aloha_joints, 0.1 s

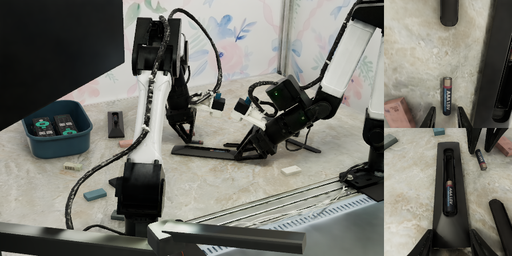R joints 44 88 16 34 -5 -3, 228 -64 17, 50 60 -62, 77 -64 -1, 43. L joints -33 136 114 -67 13 90, 364 14 22, -13 -20 -97, -83 55 -1, 22. Camera -829 658 639, 80 -44 -40, -48 -88 1
[-0.583, 2.377, 1.991, -1.164, 0.235, 1.563, 0.24, 0.772, 1.531, 0.279, 0.586, -0.088, -0.053, 0.48]

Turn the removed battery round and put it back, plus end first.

[-0.583, 2.390, 1.990, -1.159, 0.228, 1.569, 0.25, 0.772, 1.531, 0.279, 0.586, -0.088, -0.053, 0.36]
